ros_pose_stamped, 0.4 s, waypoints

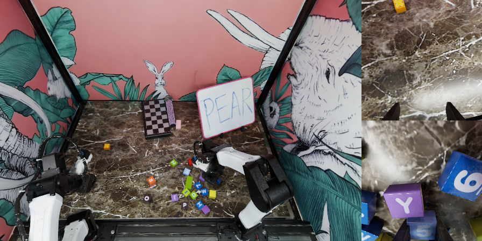R 224 -202 17, -1 0 -100, 78 -63 -1, 28. L 170 321 148, 47 -10 -88, -21 -98 -1, 54. Camera -136 -36 910, 63 -2 -78, -1 -100 2
right_pose: {position: {x: 0.2244, y: -0.2023, z: 0.0169}, orientation: {x: -0.903, y: -0.430, z: 0.004, w: 0.001}}
right_gripper: {position: 0.0283}
left_pose: {position: {x: 0.1702, y: 0.3213, z: 0.1482}, orientation: {x: 0.964, y: -0.103, z: 0.246, w: 0.023}}
left_gripper: {position: 0.0540}

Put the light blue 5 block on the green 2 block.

right_pose: {position: {x: 0.2241, y: -0.2002, z: 0.0649}, orientation: {x: -0.903, y: -0.429, z: 0.008, w: 0.002}}
right_gripper: {position: 0.0194}
left_pose: {position: {x: 0.1704, y: 0.3213, z: 0.1482}, orientation: {x: 0.963, y: -0.103, z: 0.246, w: 0.023}}
left_gripper: {position: 0.0541}
